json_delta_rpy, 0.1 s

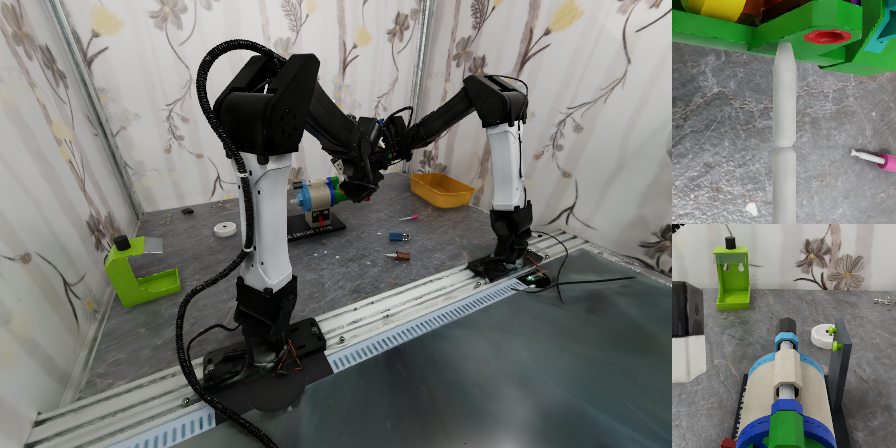R 395 -71 195, 0 99 -13, 100 0 2, 22. L 284 -50 129, 47 -46 -75, 1 -85 53, 13. Camera -328 326 430, 80 -37 -48, -42 -91 0

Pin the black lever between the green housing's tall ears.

{"right": {"grip": 0.00}, "left": {"grip": 0.00}}
